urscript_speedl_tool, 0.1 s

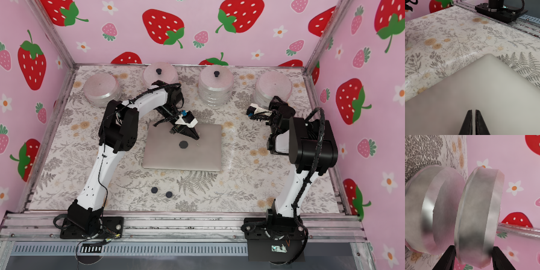R 309 801 618, 12 24 96, 3 -97 24, 42. L -12 834 473, 73 43 -53, -62 8 -78, 5. Camera 891, 1 87 50, 100 -2 0

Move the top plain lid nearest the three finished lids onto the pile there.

speedl(in_tool([0.000, 0.000, 0.000, 0.00, 0.00, 0.00]), a=5) # right
rq_move(179) # right
speedl(in_tool([0.006, -0.003, 0.003, 0.00, 0.00, 0.00]), a=5) # left
rq_move(244) # left
